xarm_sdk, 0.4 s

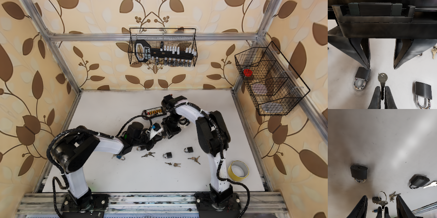R 328 -81 69, -12 23 -96, -91 -42 1, 40. L 304 -35 68, 36 -77 -52, -90 -43 1, 3. Camera -156 -61 892, 63 0 -78, -1 -100 -1
right.set_servo_cartesian([327.8, -81.3, 69.1, 179.3, 15.3, -65.3])
right.set_gripper_position(368)
left.set_servo_cartesian([303.7, -34.7, 67.8, 178.8, -58.8, -63.4])
left.set_gripper_position(30)

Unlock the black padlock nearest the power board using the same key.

right.set_servo_cartesian([319.1, -66.2, 63.7, 179.5, 15.1, -67.0])
right.set_gripper_position(373)
left.set_gripper_position(0)
